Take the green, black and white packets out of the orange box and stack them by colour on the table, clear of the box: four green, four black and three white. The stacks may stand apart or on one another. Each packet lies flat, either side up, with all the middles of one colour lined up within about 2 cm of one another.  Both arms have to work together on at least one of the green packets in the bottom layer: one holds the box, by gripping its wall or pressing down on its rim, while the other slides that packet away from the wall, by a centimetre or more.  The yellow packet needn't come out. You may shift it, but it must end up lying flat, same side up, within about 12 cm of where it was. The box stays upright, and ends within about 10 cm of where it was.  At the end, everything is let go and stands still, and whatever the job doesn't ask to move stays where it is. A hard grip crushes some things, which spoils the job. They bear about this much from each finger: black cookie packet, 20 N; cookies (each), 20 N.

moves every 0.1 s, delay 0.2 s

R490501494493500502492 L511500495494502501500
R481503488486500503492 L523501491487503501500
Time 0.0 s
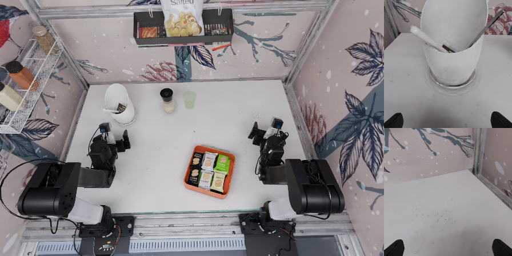C559 R579690366522519596597509476091 L410695365489529595599506510091

R473502484480500504484 L534499486481505502500
R472504482476502505484 L537500485477504502500
R475516477470503505484 L535510480471503503500
R477525472466504505485 L532520475467502504500
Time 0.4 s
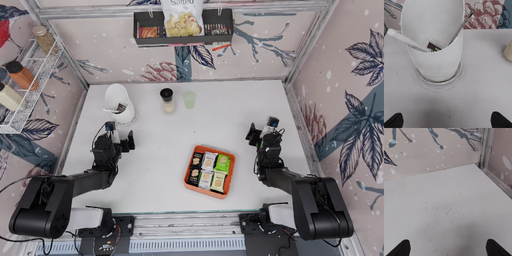C559 R570686363517529594597510479070 L421691364497537593600507501091

R478527468465505504490 L531523471466502505500
R478523467466505504500 L530519470467501506500
R478518467467505504500 L530515470468501506500
R479516467468506504500 L529514471469501506500
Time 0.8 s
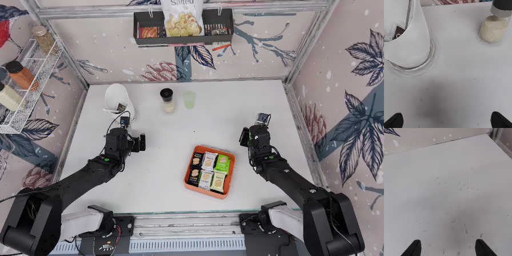C559 R558690357513559580597509478056 L437693358503564577599508490091

R478516466468505503500 L528514469469501506500
R477515465469505503500 L528513468469502507500
R477513465469504503500 L529510469469502506500
R475511465470504504500 L531508469469503505500
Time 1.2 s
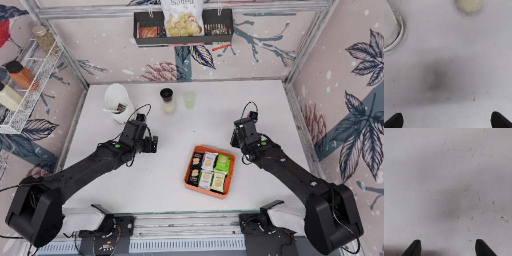C559 R550692352511577563597506475056 L448695353503580560598509483091

R474509465470503505500 L532507467469503505500
R473508465470503505500 L531507466470504505500
R483506471477503503500 L519506470477502504500
R485504472479502503500 L515505472479502504500
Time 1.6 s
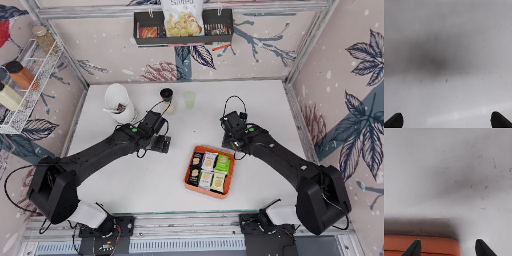C559 R540694345507591540596504473056 L461695348503593537597506476091

R487503473481502502500 L513504474480502504500
R484501477481501502500 L517502478481502504500
R487501481485501502500 L514502480484502504500
R490501481486501501500 L509502480485502504500
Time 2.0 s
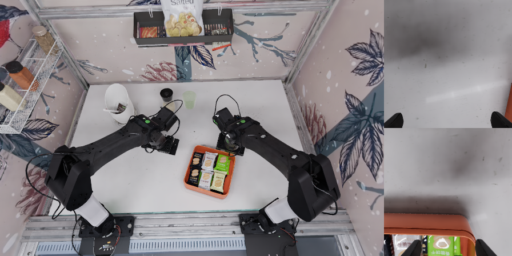C559 R534695340504597522596502472056 L469696344503598520596503471091

R492500482488501501500 L506502481487501504500
R492500484488501501500 L506501483488501503500
R492499485489501501500 L506501484489501503500
R493499486490501500500 L505501485490501503500
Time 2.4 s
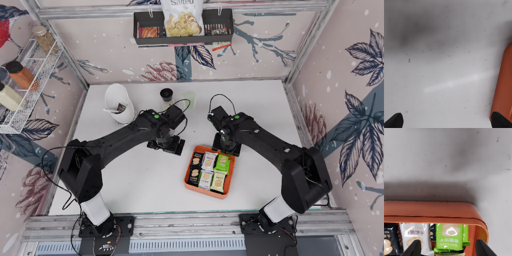C559 R531696338502599514596502472056 L472697341502599512595502470091

R493499486490501500500 L505501487490501503500
R494499486490501500500 L505501486490501503500
R496499488492501499500 L503501488492501503500
R499499489494501499500 L501501488494501503500
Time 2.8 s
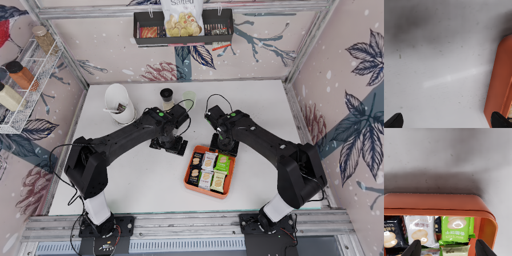C559 R528696336500600508596502472056 L474697340502600506595500468091

R500498490495500499500 L498501489495500503500
R501498492496500499500 L498501491495500503500
R502498492496500498500 L497501492496500503500
R502498493496500498500 L498501493496500503500
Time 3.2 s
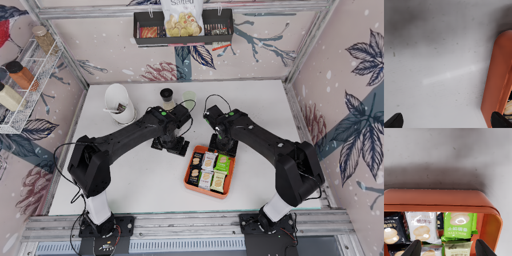C559 R527696335500600505596502471056 L475697339502600504595500468091

R502499494497500498500 L498501493497500502500
R501500495 L499500495498500502500
R501500497 L499500497
hold
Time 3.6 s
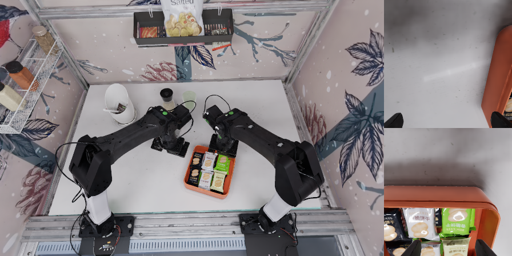C559 R528696334501600503596500472056 L475697337500600501595501468091

hold
hold
hold
R503506493
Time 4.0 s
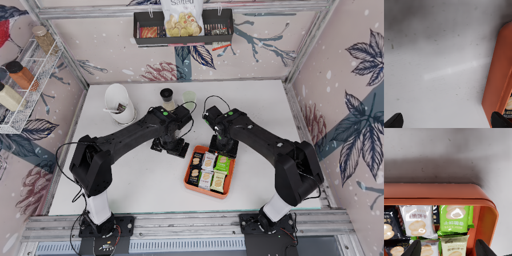C559 R528696333502600502596499471056 L475697337499600500595501468091

R506512484500498501500
R505519487502498501500 L500500501500500499495
R500518496504498503500 L500500501500500499495
R495515506506499504500 L500500501500500499495
R495515507505499504500 L500500501500500500495
R497515503503499502500 L500500501500500500495
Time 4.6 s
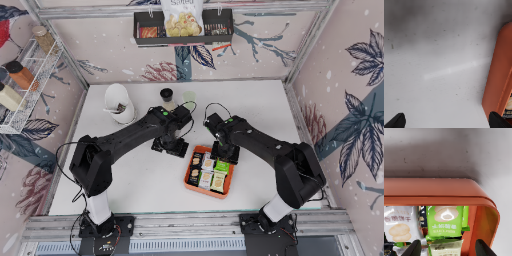C559 R529702330502600501596498472056 L475697337499600500595501468085

R499515501 L500500501500500500495
R500515500 L500500501500500500495
R501515499 L500500501500500500495
R501515498 L500500501500500500495
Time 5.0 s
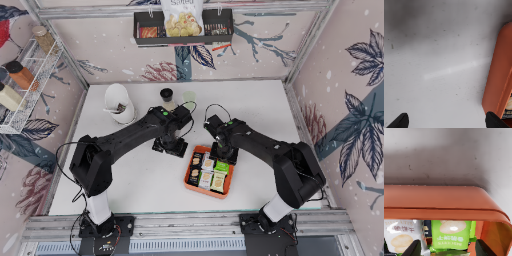C559 R529706330501600503596500472056 L475697337499600500595501468077

R501514498 L500500501500500500495
R502511498 L500500501500500500495
R502508497499499500500 L500500500500500500495
R502505498 L500500500500500500495
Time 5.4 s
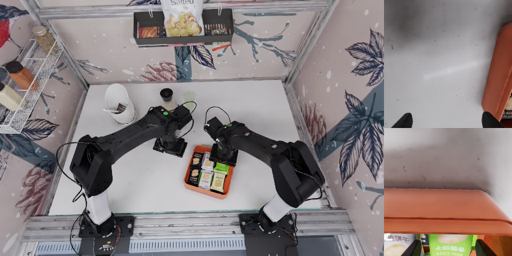C559 R529708330501600503596500472056 L475697337499600500595501468070

R502505498 L500500500500500500495
R501504498500499500495 L499500500500500500495
R501504498500499500495 L500500500500500500495
R502504498500499500495 L500500499500500500495
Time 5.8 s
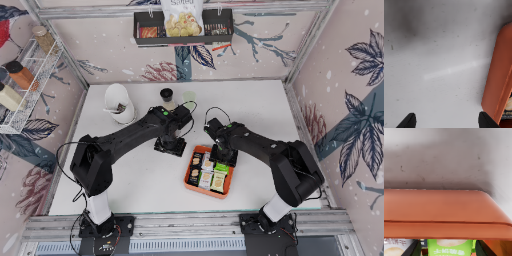C559 R529709330501600502596500472054 L475697337499600500595501468063

R502504498500499500495 L500500499500500500495
R501503498500499500495 L500500500500500500495
R500501500500499500495 L499500500500500500495
R500499501500500500495
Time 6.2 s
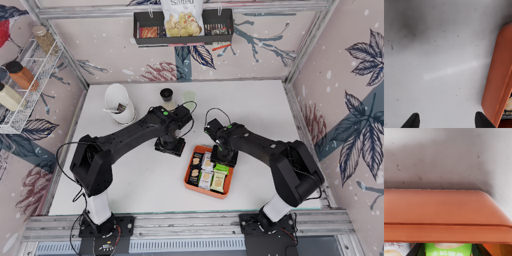C559 R529710329501600502596500472047 L475697337499600500595501468056

R500499501500500500495
R500499500500500500495
R500499500500500500495
R500499500500500500495
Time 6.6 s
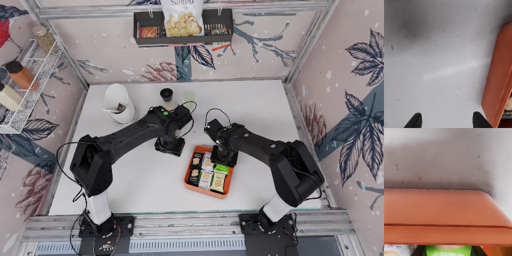C559 R529710329501600502596500473040 L475697337499600500595501468053

R500499500500500500495
hold
hold
hold
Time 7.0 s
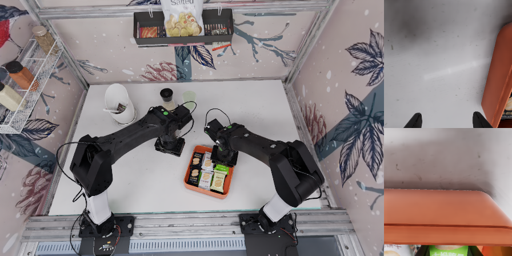C559 R529710329501600502596500473036 L475697337499600500595501468053

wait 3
R499488499
R499478497
R500464493499500499500
R502455488498500498500
R503462487497500498500
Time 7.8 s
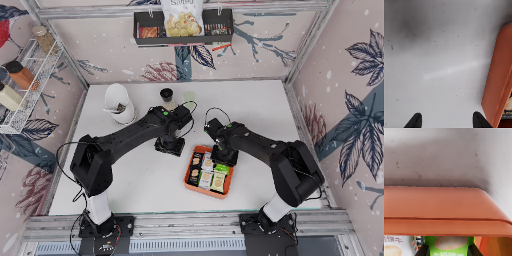C559 R529706329502600501596499473035 L475697337499600500595501468053

R512465491499501499500
R520467494501502500500
R532474495
R540482496
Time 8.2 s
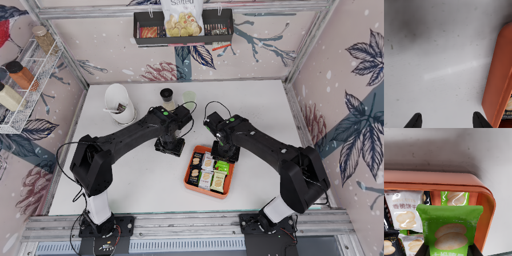C559 R530696327502600500597498474035 L475697337499600500595501468053

R533492495
R535502491498498499500 L511499500502500499500
R537505491498497499500 L521499499504500498500
R541506491 L528499499506499497500
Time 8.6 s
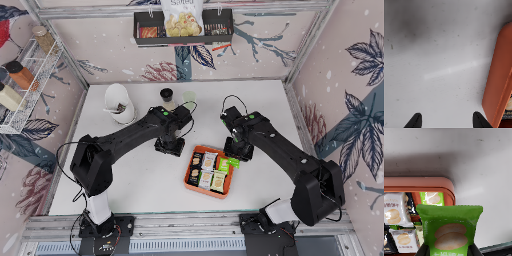C559 R541691327501600503596500471035 L475697337499600500595501468053

R543504492 L539499499508499496500
R541504492501496500500 L546499502509498495500
R541505493501496500500 L550500505511497495500
R529504494501496500500 L538501507509496496500
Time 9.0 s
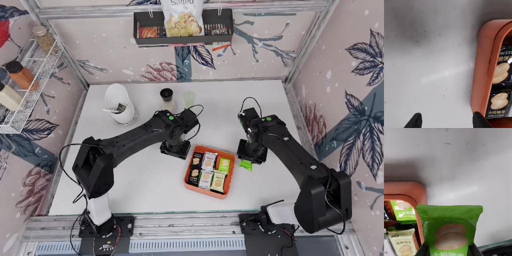C559 R556692325501600502595500468035 L484697334503600504594499465053

R523504496501495500500 L538501508510495496500
R519504498501495500500 L537500509510495496500
R520504498501497500500 L540499508510496496500
R518503499502498500500 L538499506510497496500
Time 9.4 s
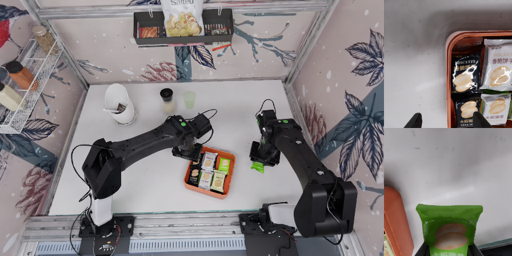C559 R565694324501600501595499470035 L496697333507599511594497466053

R512502499502497500500 L527499507508497498500
R506501500503497500500 L521499508507496498500
R502501501502498500500 L519499509507496499500
L519500507506497499500
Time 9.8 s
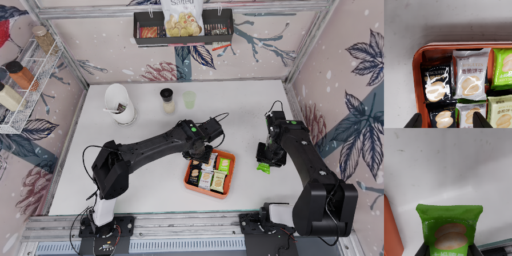C559 R570694323501600500596499471035 L504697333510598516594496466053

L518500506506498499500
L516501505505498499500
L515500506505498499500
L516500507506498498500
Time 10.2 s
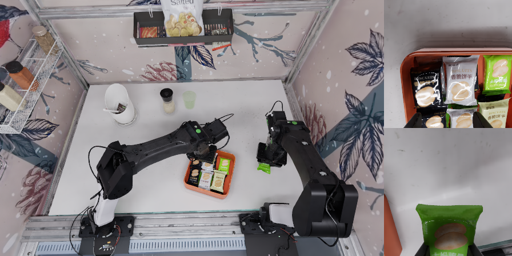C559 R570694323501600501596499472035 L508697333511598519594496467053

L516500506506498498500
L513500506505498499500
L510500506504498500500
L508500507504498500500
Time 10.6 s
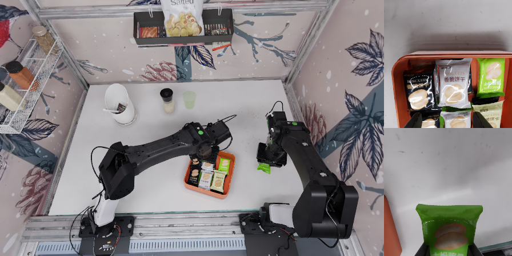C559 R570695324501600502596500472035 L511697333512597521594496467053

L506500506503498500500
L506501505503498500500
L506501505503498500500
L505501504503499500500
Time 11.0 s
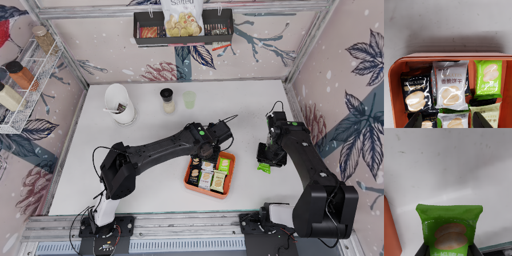C559 R570695324501600502596500472035 L512697334512597522594496467053

L503501503
L502500502
L501499502
hold
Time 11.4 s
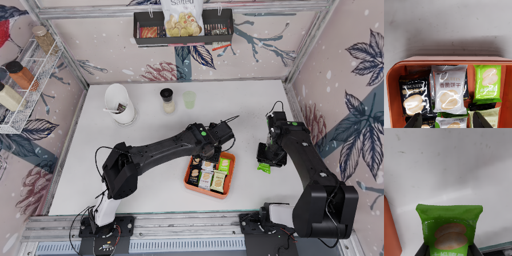C559 R570695324501600502596500472035 L513697335511596525595497468053

hold
hold
L503506500
L506512500
L508518500
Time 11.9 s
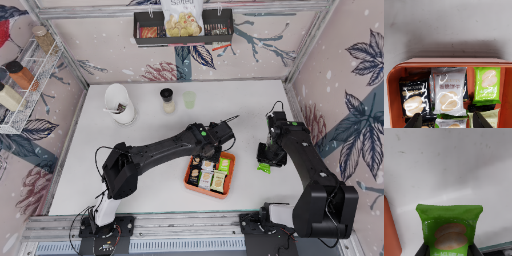C559 R570695324501600502596500472035 L513697335512596525595497468053

L508521500500501499500
L506520500
L502520500
L499521498
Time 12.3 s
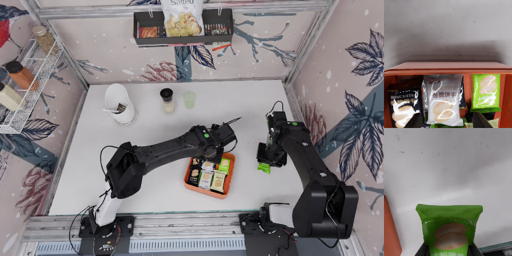C559 R570695324501600502596500472035 L516702336513596526595496468053

L496522497
R502511506 L495521496
R505522513 L495518496
R507531523502500500500 L496516497
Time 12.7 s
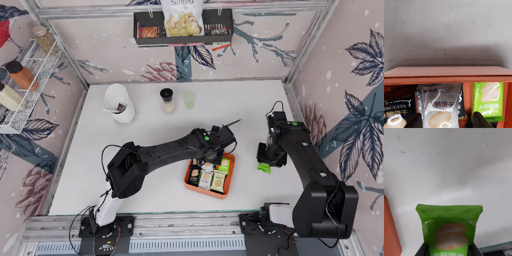C559 R570695324501600502596500471035 L516706336514596526595495468053

R507535533505499499500 L496515497
R506530535508498499500 L495514497
R505528529507498499500 L494512496498500503500
R504529521505498500500 L493511495498500504500
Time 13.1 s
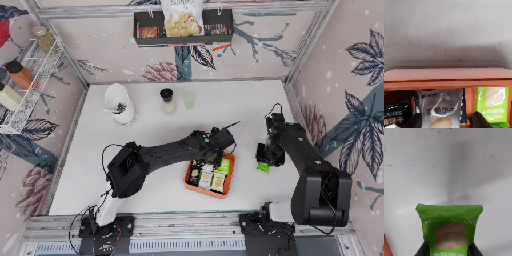C559 R572705329501600502595500470035 L517709336515595527594494468053

R502526511502498500500 L493510495498500504500
R500522504499498500500 L493508495498500503500
R500513502 L493507495498500503500
R500507500498499500500 L493507495498500503500
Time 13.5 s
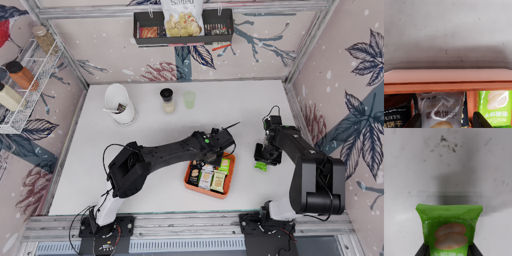C559 R573712331501600504596500471035 L516710336514595527595495468053

R499505500498499500525 L493507495498500503495
R499504500498499500525 L494506495498500502495
R499504500498499500515 L496504497498500502495
R500504500 L498502498499500501495
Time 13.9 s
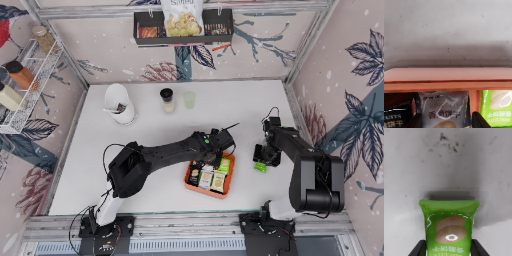C559 R573713331501600504596500471059 L515711335512596526595496468048

R500504500 L500500499499500500495
R499504500 L501499500500500499495
R499503500 L501499500500501499495
L501499500500500499495
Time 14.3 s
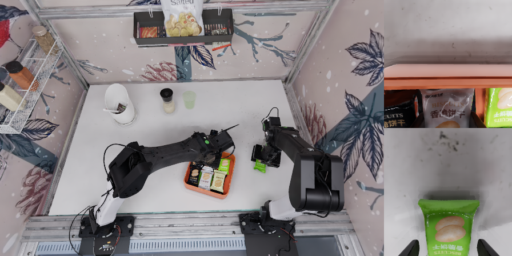C559 R573714331501600502596500471060 L514711335511596525595497468042

R501499502 L501499500500500499495
R500499502 L501499500500501499495
R500499502
R500499502
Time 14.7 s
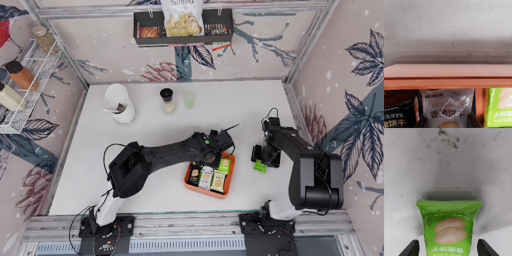C559 R573714331501600502596500471060 L514711335511596525595498468036

R501499502 L501499500
R501499502 L501498500
R500499502 L501498500
R500488502 L501488499
R500477501 L501478499
R500460494498500500500 L496465496499500501500
R499449485495500501500 L493453494499500502500
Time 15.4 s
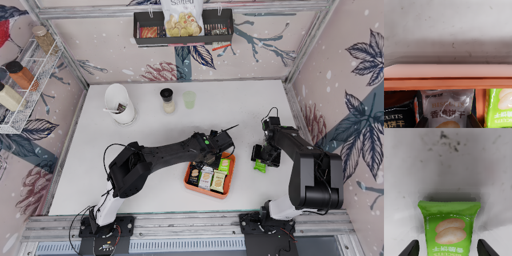C559 R573712332501600502596500471060 L514712335511596525595497468036

R499448482495500501500 L484443492500500500500
R498455481494500501500 L475437490502500498500
R498474485495500500500 L464448487502500497500
R499487490497500500500 L455466487
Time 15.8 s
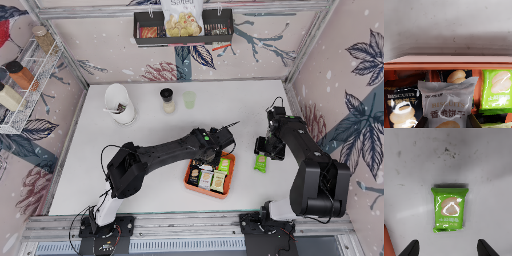C559 R573696333501600503596500472060 L510698332511597523595497468036

R500495495500500500500 L455485488
R500497497 L457495490
R500497498 L460495494502499500500
R500497498 L461493494503499498500
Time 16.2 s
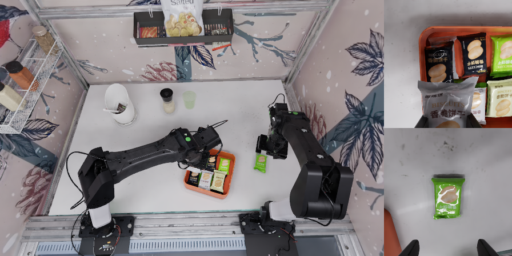C559 R573695332501600501596499472060 L497695326510597522594498467036

R500497498 L462490495504499497500
R499497498 L462491496505499498500
R499497498 L463493496504499499500
R500498498 L464495496504499499500
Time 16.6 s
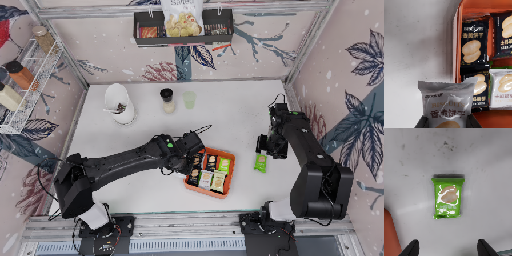C559 R573694332501600502596500472060 L483695321509597522594499467036

R500500498 L466495497504499500500
R500501497 L470495498504499500500
R499501497 L476494500504500500500
R500501498 L482495502504500500500
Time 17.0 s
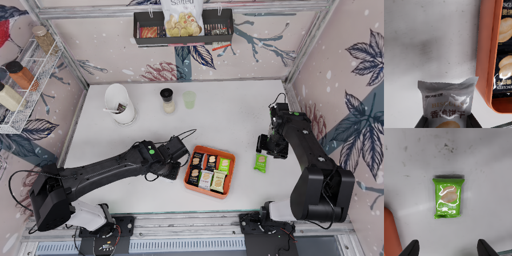C559 R573694332501600503596500472060 L472696317508597522595500467036

R500501498 L484495503504499500500
R500501498 L486495503504499500500
R500501498 L487495503504499500500
R500501498 L488494504504499500500
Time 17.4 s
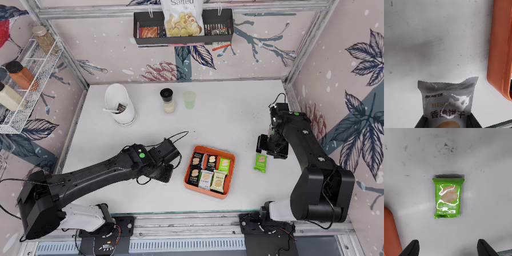C559 R573694332501600503596500472060 L467696316508597523594500467036

L489494505503499500500
L488494505503498500500
L488495504503498500500
L490495503503499501500
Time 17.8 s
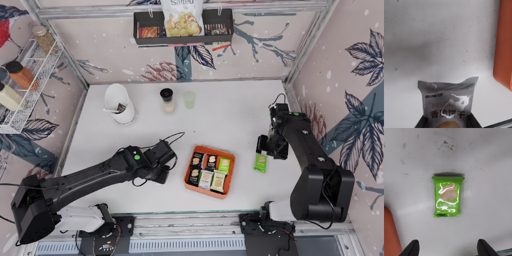C559 R573694331501600502596500472060 L464696315508597523594500467036

L493495503503499501500
L495495504503499501500
L495495505503499501500
L495494505503499501500
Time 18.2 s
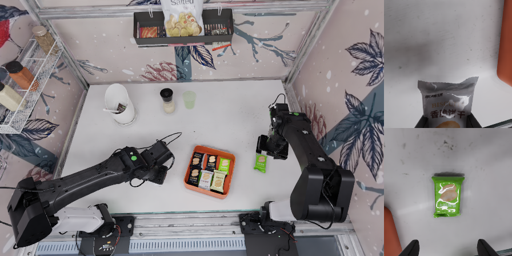C559 R573694331501600502596500472060 L463697315508597524594500467036

L496494505503499500500
L496495505503498500500
L497496504
L498498502
hold
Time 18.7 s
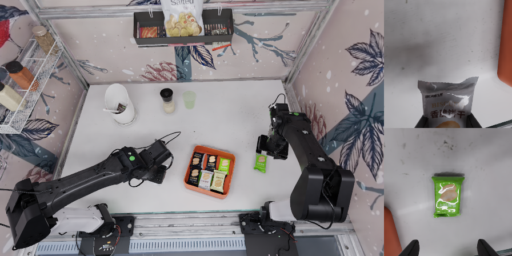C559 R573694331501600502596500472060 L462695316508596526595501467036

hold
hold
hold
hold
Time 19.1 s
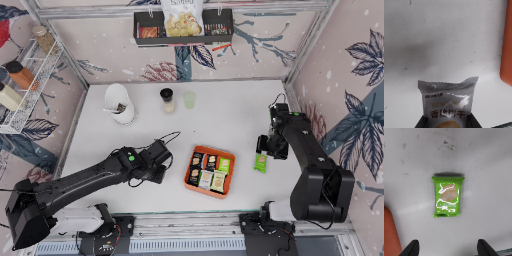C559 R573694331501600502596500472060 L461695316507596526595502468036

L503510507
L506521515
L512531523501500498500
L517538526502502497500
L519532524503503495500
L517529518503503495500
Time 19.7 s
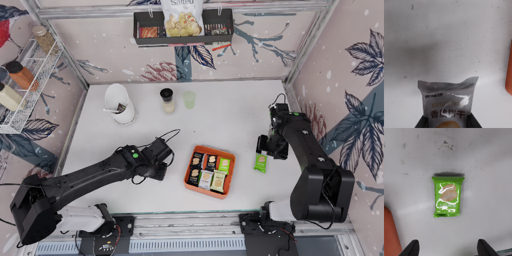C559 R573694331501600502596500472060 L462702321506596527596502471036

L514529512502503495500
L508528504500503498500
L503526499498503500500
L501517497497503500500
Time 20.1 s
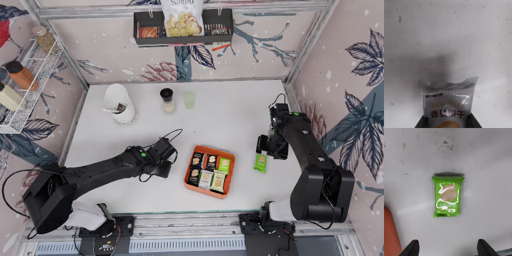C559 R573694331501600502596500472060 L464711326508595529595502470036

L500512495497502500500
L500509495497502500524
L501509494497502500524
L501508495497502500514
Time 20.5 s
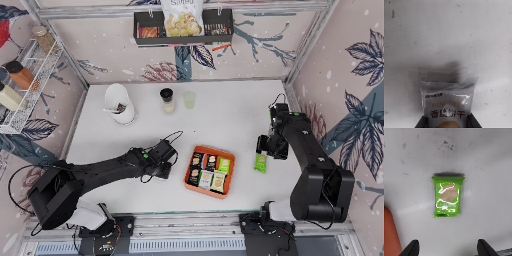C559 R573694331501600502596500472060 L464713326507596529595502470046

L501508495497502500500
L501508495497502500500
L501508495497502500500
L501494495497502500500
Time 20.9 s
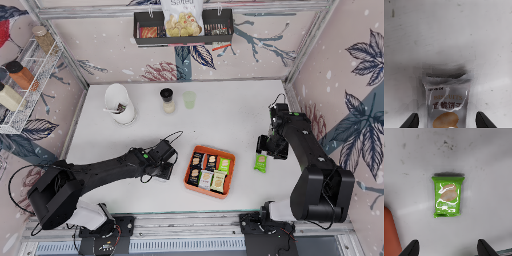C559 R573694331501600502596500472060 L464713325507596528595502469059

L501479496
L504457497498501501500
L508439498499501501500
L521444502500501499500
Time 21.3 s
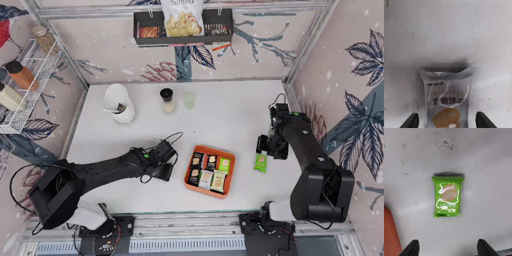C559 R573694331501600502596500472060 L463711324505597524595503468059

L527461500
L532479499498500500500
L525491498
L528495501499498500495
